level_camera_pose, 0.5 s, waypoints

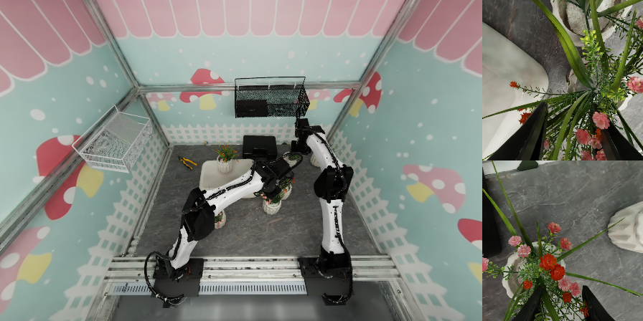R 336 667 608, 17 92 35, 97 -9 -23, 39. L 135 660 356, 21 94 28, 60 10 -79, 39. Camera 796, 0 77 63, 100 0 0
R584667402517592535597491477039 L534665339521594528560510421039

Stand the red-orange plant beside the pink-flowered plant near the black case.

R584681402517592535597491476040 L533679339520594527560510421040
